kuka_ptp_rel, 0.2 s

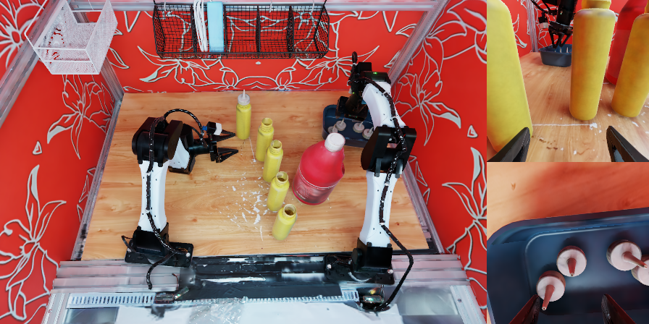R joints 1 144 139 -70 3 11, 542 -307 82, 26 -4 -96, -20 -98 -1, 55. L joints -4 134 49 80 72 3, 396 113 65, 23 -97 -2, -97 -23 3, 75. Camera -165 44 871, 51 3 -86, 8 -100 1

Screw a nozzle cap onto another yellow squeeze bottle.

R: GRIP(54.5)
L: PTP_REL {A1 -2.73, A2 -0.89, A3 -1.63, A4 -0.44, A5 -3.00, A6 0.36}
L: GRIP(75.7)
